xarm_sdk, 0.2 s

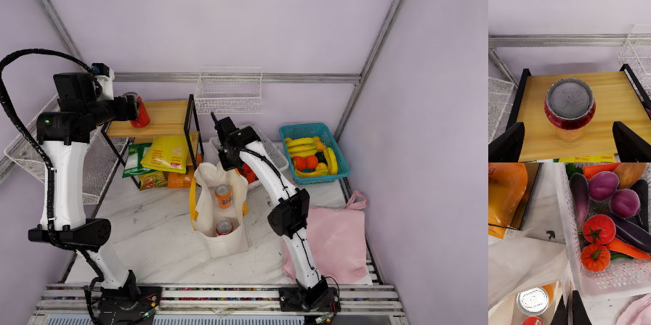R 426 -34 208, 36 13 -92, 38 -92 2, 3. L 461 297 464, 90 -1 -44, -1 -100 0, 83. Camera -108 -78 883, 63 0 -78, 0 -100 1
right.set_servo_cartesian([425.8, -33.7, 208.4, 178.6, -22.5, 23.0])
right.set_gripper_position(30)
left.set_servo_cartesian([460.9, 297.0, 464.4, -179.5, -64.0, -1.1])
left.set_gripper_position(761)

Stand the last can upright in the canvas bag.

right.set_gripper_position(0)
left.set_servo_cartesian([491.3, 295.6, 445.3, -179.6, -63.8, -1.0])
left.set_gripper_position(770)
